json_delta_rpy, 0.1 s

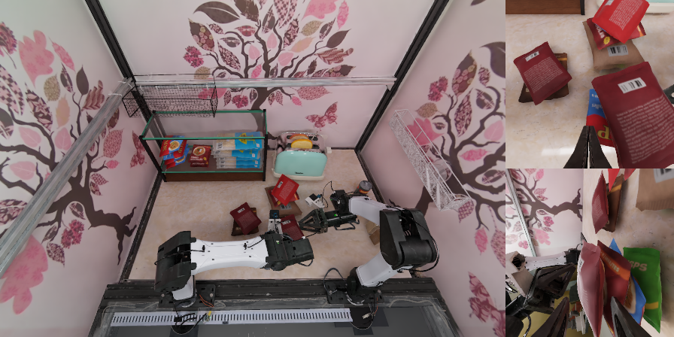R 212 -133 127, -10 96 -26, 6 -25 -97, 47. L 166 -12 140, 66 -3 -75, -3 -100 1, 0. Camera -123 61 883, 64 0 -77, -2 -100 -1

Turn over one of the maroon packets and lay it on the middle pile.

{"right": {"position": {"x": -0.2, "y": 1.6, "z": 0.0}}, "left": {"position": {"x": -1.0, "y": -0.2, "z": -6.7}, "rotation": {"roll": 0.5, "pitch": 0.3, "yaw": -0.1}}}
